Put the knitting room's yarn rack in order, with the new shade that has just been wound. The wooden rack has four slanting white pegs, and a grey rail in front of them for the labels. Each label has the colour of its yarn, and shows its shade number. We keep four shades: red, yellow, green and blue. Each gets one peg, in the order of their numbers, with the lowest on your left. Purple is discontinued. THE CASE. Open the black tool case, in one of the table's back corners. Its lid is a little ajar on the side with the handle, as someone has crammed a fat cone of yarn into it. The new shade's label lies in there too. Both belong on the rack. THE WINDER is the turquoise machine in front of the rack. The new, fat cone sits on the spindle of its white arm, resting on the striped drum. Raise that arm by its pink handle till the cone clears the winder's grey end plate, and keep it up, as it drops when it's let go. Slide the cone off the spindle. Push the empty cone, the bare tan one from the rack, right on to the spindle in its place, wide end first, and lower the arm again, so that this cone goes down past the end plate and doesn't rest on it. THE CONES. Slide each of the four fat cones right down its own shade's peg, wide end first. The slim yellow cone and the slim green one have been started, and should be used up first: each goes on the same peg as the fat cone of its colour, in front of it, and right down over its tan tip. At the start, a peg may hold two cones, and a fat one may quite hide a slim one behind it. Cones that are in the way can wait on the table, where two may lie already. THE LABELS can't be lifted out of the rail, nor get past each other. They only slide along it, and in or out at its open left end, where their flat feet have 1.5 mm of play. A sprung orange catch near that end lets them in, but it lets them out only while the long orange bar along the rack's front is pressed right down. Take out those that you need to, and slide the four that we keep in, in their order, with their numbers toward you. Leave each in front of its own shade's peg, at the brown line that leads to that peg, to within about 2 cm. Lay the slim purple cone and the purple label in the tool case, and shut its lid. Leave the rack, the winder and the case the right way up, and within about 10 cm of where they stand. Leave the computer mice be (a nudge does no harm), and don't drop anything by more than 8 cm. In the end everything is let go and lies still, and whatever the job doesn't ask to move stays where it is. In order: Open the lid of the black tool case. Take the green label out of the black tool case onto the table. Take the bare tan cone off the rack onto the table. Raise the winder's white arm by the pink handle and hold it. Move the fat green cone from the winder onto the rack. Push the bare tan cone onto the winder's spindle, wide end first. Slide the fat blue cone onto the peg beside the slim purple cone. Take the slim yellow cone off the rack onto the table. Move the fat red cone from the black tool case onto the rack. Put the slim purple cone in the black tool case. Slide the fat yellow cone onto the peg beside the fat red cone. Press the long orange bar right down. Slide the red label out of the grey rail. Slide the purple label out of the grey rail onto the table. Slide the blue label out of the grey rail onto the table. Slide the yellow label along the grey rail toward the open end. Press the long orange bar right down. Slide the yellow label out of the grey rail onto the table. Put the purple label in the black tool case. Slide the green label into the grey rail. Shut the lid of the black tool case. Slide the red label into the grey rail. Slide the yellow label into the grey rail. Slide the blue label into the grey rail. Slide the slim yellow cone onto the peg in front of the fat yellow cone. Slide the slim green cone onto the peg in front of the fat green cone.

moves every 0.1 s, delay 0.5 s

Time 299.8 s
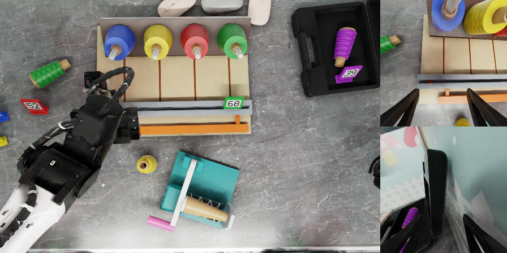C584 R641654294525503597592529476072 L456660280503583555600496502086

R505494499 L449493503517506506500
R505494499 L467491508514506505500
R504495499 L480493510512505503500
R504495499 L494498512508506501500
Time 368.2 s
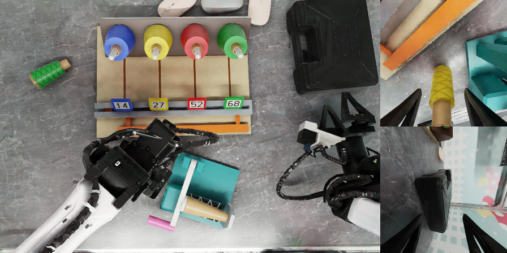C584 R592662286488524596506403525072 L480667248497600500581503441077

L501502502500500500463
L501502502500500500463
L501502502500500500463
L499499501499500501490
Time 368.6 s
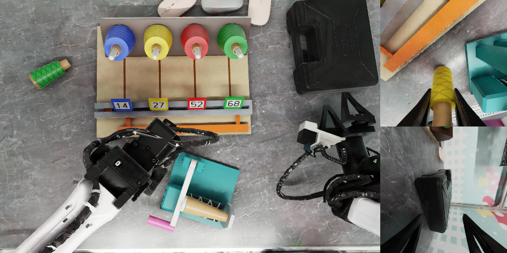C584 R592662286488524596506403525072 L480667248497600501581503441038

L498495499
L496484497498500502490
L495474496
L496459502500500502490
L496449506
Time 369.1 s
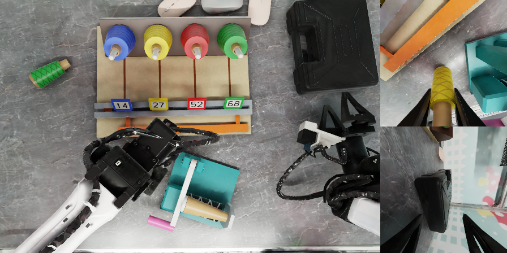C584 R592662286488524596506403525072 L480667248497600500581503441038

L500439529512499501490
L502437547523499501490
L505437562536496500490
L506437570545493499490
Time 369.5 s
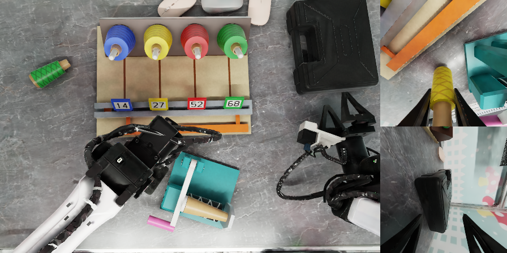C584 R592662286488524596506403525072 L481664249496600500581503441038

L507441571547491498490
L510438572548490496490
L512444564537492495490
L512452556526495495490
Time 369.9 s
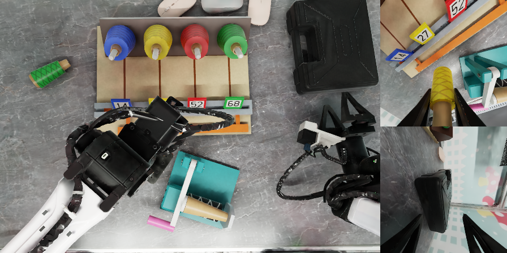C584 R592662286488524596506403525072 L484645262500598519581511443038

L509468542516496496490
L502485529509497498490
L497490515505498500490
L498486509505499499490
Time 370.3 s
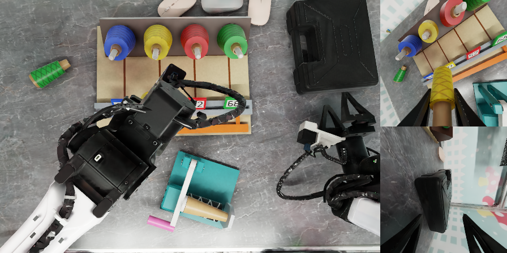C584 R592662286488524596506403525072 L485636281495585553585532457037

L500480506506499498490
L500479505506499497490
L500479505506499497490
L500480505506498497490
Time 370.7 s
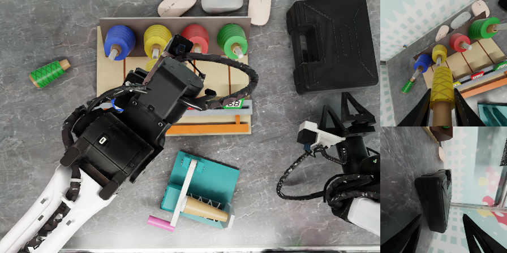C584 R592662286488524596506403525072 L488634291495580560586535461037

L499481504506498498490
L499484503505499498490
L499488501503499499490
L499490499
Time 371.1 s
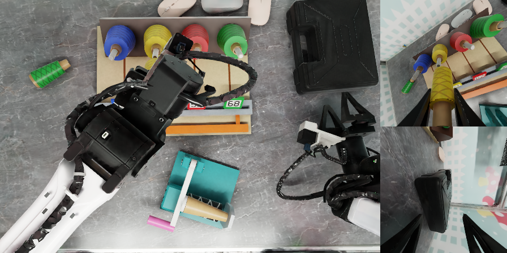C584 R592662286488524596506403525072 L488634291495580560585535461037

L499491498
L499494497
L500497498
L500500498
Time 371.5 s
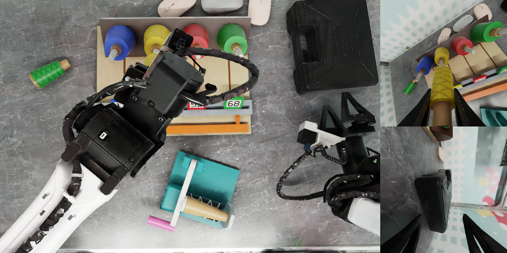C584 R592662286488524596506403525072 L488631293494578563586536463037

L500502499
L500503499
L499503499
L500503499
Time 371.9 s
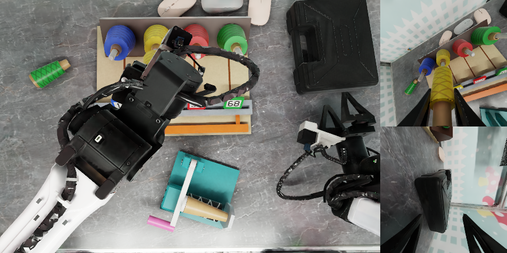C584 R592662286488524596506403525072 L488628293495576564586536465037

L500502499
L500502499
L500502500
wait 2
L501502502501500499490
L502504504502501498490
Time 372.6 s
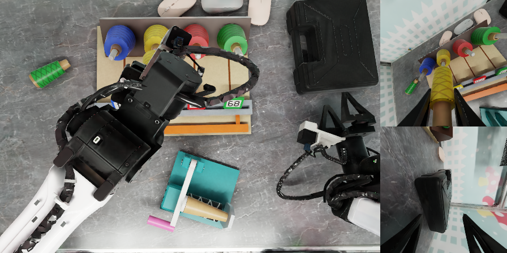C584 R592662286488524596506403525072 L487629293495577564586536464037

L502508507502501498490
L502513508503501498490
L500513506
L498512505501501500490
L499505503
L500500503
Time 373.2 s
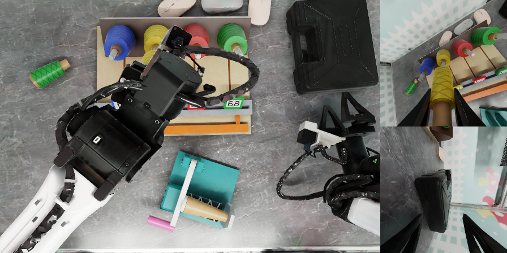C584 R592662286488524596506403525072 L488629293495576565587536465037

L500500502
L499501502
hold
hold
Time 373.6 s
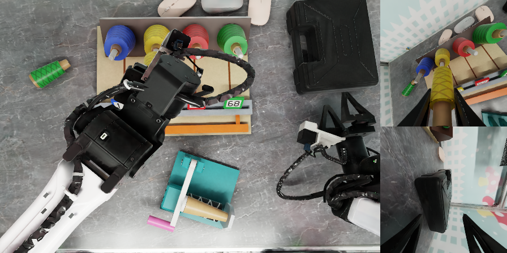C584 R592662286488524596506403525072 L487633294495576565587536465037

L500503504501502499490
L502505507
L503511514
L505518520501502498490
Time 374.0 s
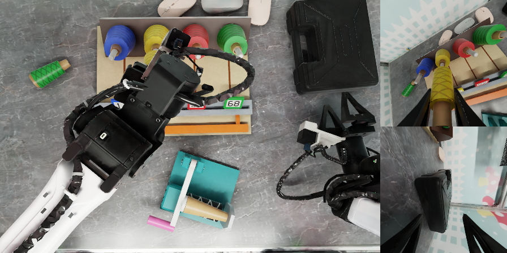C584 R592662286488524596506403525072 L488633295495576565587536465037

L505528522
L505538523499501501490
L504537521
L503532516498500502490
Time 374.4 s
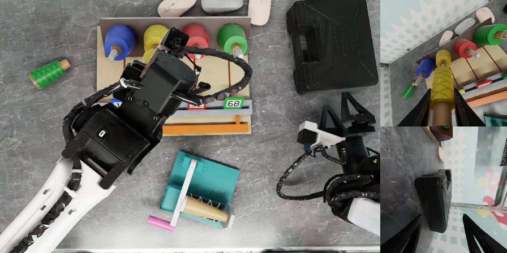C584 R592662286488524596506403525072 L487633296496575566587536465037

L501522512
L501517509
L501513507
L501513506
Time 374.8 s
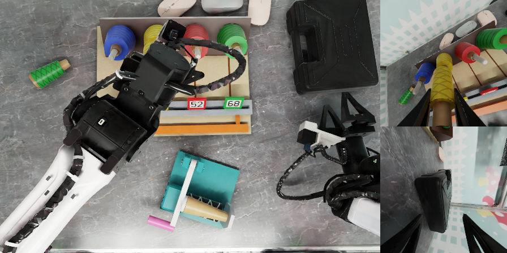C584 R592662286488524596506403525072 L487637301497574567587535465037

L501513506
L501513506
L501511505
L501508503
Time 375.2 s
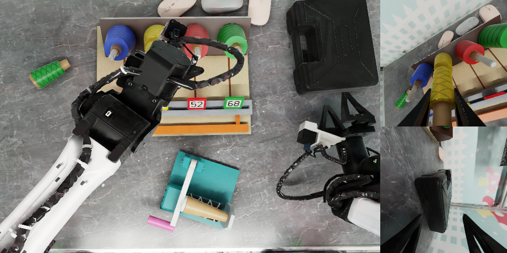C584 R592662286488524596506403525072 L487641303497575566587535464037

L501503500
hold
L500500498
L500500498
L500500498
